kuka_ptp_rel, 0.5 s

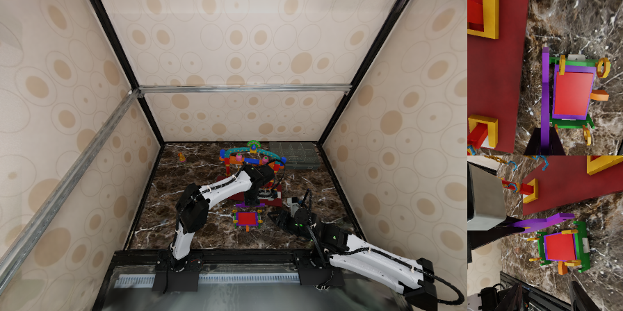R joints 58 30 19 -23 7 77, 148 -112 144, 55 63 -55, -12 -59 -80, 43. L joints -54 113 100 -71 -1 35, 229 -23 130, 5 -6 -100, -100 1 -5, 5. Camera -126 71 897, 65 -2 -76, -2 -100 0

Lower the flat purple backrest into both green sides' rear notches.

R: GRIP(43.1)
L: PTP_REL {A1 -0.13, A2 -0.17, A3 -0.26, A4 0.18, A5 -0.40, A6 0.16}
L: GRIP(0.0)
